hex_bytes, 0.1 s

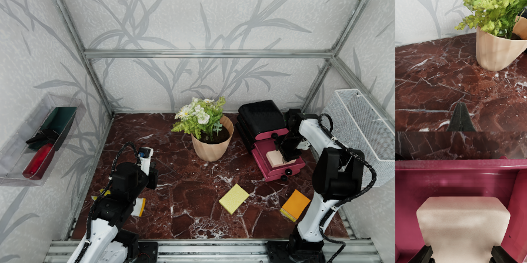R 381 772 496, -1 100 3, 24 3 -97, 57. L -168 675 394, 27 43 86, 95 -1 -30, 0. Camera 882, 0 77 64, 100 0 0

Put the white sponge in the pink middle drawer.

7FD7FC824800800800751800800800800800800FFF
